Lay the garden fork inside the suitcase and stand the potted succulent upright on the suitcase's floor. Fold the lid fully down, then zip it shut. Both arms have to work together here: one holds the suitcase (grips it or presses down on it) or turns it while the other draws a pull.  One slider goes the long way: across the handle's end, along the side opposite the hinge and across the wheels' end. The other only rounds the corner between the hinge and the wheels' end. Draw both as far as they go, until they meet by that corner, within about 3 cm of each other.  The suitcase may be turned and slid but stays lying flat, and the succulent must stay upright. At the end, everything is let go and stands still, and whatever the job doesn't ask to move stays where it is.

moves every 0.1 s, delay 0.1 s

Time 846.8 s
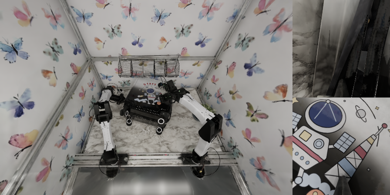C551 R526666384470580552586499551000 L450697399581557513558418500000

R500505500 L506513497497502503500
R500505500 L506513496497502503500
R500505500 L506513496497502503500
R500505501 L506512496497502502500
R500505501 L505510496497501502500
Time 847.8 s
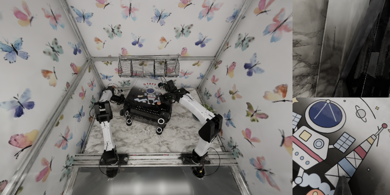C551 R526666384470580552586499551000 L450700399579560512561421499000

R500505501 L504501497497501498500
R500505501 L504501497498501498500
R500505501 L504501497
R500505501 L504501497
R500505500 L504501497
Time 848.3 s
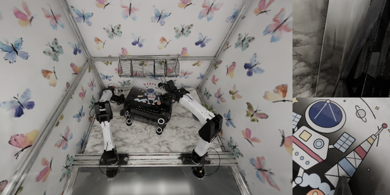C551 R526666384470580552586499551000 L450700399579561512561421500000

R500505500 L504501497
R500505500 L504501497
R500505501 L503501497
R500505501 L504501497
R500505501 L503501495
R500505500 L502501493498501498500
R499505500 L500501488497501498500
R500505500 L499501484497501498500
R500505501 L498501480497501498500
R500505501 L497496480
R500505501 L497489481
R500505501 L496483483503501499500
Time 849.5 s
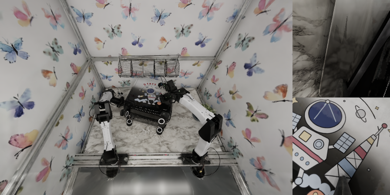C551 R526666384470580552586499551000 L450705394579560507560420505000

R499505501 L495479483504501499500
R499505501 L493479483504500499500
R498505501 L492478481504499499500
R498505501 L491478481504498499500
R498505501 L492478487504498499500
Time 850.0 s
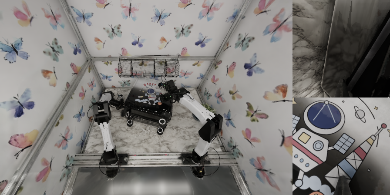C551 R526666384471581552586499550000 L449706388579560505560420505000

R498505501 L493478490505498499500
R498505501 L493479491505498499500
R498505501 L492479489504497499500
R498505501 L492479491504497499500
R498505501 L492479491505497499500
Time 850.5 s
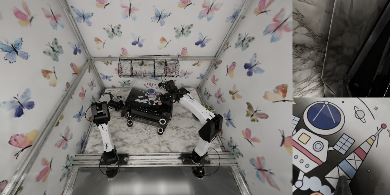C551 R526666384471581552586499550000 L448705384580560505560420506000

R498505501 L492480491505498500500
R498505501 L492480491505498500500
R498505501 L493481495505498500500
R498505501 L493481496505498500500
R498505501 L493481498505498500500
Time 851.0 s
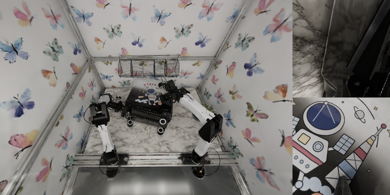C551 R527666384471581552586499550000 L448704381580560506560420506000

R498505501 L493482498505498500500
R498505501 L493482498505498500500
R498505501 L494482498504498500500
R497505501 L494483499504499500500
R498505501 L494484501504499500500
R498505501 L495487501504499500500
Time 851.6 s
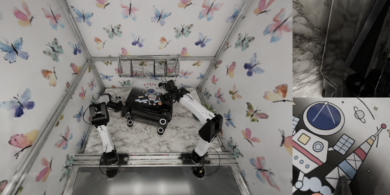C551 R527666384471581552587499550000 L447702380579560506560420506000

R498505501 L496491503504499500500
R497505501 L496497504503499500500
R497505501 L497501504
R497505501 L497503504
R498505501 L497503504
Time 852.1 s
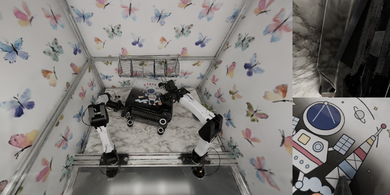C551 R527666384471581552587499550000 L447699379580560508559420505000

R498505501 L497503504
R497505501 L498503504
R497505501 L498503504
R497505501 L498503504
R497505501 L498503503
R498505501 L498503502
R498505501 L498504502
R497505501 L498504501
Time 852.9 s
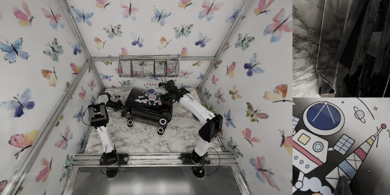C551 R527666384471581552587499550000 L447698380580559509559419504000

R497505501 L498504501
R498505501 L498504501
R498505501 L498504500
R497505501 L498503500
R497505501 L499503500
R498505501 L499503500
R497505501 L499503500
R497505501 L499503500
R498505501 L499502500
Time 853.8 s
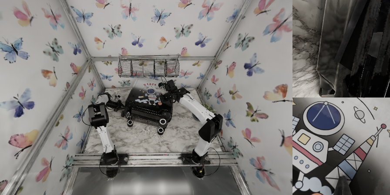C551 R527666384471581552587499550000 L447699380580559509559419504000

R498505501
R497505501
R497505501
R498505501 L503499498
R498505501 L506499496
R497505501 L506499493500499500500
